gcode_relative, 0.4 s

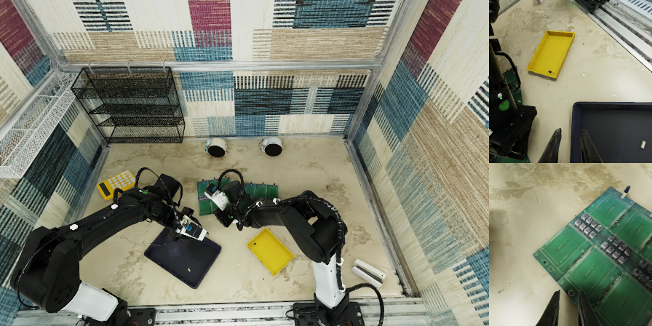R 348 31 29, 41 58 -70, 81 -59 -2, 18. L 212 65 123, -18 -73 -66, -84 47 -29, 19. Camera -127 -61 884, 63 -1 -77, -3 -100 -1

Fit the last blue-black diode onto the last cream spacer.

T1 G91 G1 X-25.2 Y-28.2 Z6.3 A-11.0 B2.4 C10.0 S11.2
T2 G91 G1 X-14.9 Y12.6 Z-7.3 A8.2 B-5.1 C-4.0 S18.3
